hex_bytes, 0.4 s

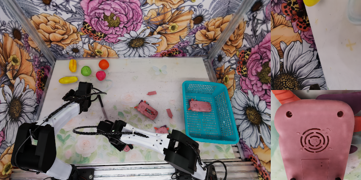R -54 807 125, 2 100 -1, 60 -1 80, 43. L -374 733 349, -77 50 40, 43 86 -26, 0. Camera 843, 1 88 48, 100 -1 0

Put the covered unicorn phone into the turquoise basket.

8317F274480B8F27EC13F800800800800800800FFF
